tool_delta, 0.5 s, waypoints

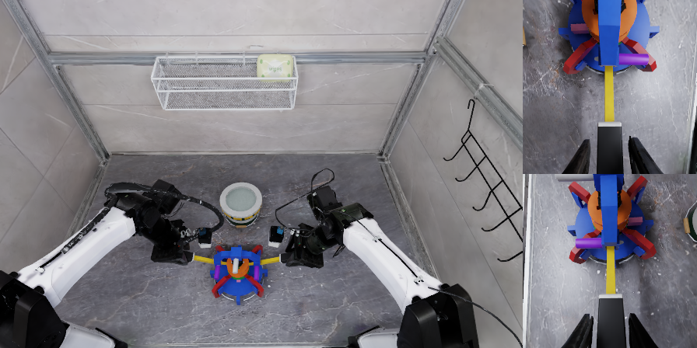R 81 741 347, -53 85 2, 5 1 100, 33. L -202 739 352, 31 95 0, 0 0 -100, 34. Camera 885, 0 76 65, 100 0 0

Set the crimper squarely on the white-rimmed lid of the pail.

R500504438497501505501 L505500441506503495501
